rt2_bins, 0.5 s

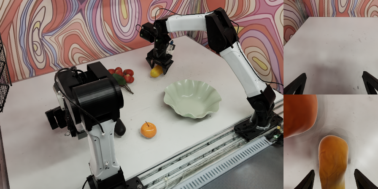R 473 -154 32, 15 -8 -99, -91 -40 -10, 70. L 375 330 70, 89 18 -42, 19 -98 -3, 95. Camera -301 385 659, 66 -38 -64, -50 -87 1

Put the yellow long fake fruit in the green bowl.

0 128 129 128 128 127 128 113 128 128 128 128 128 128 0
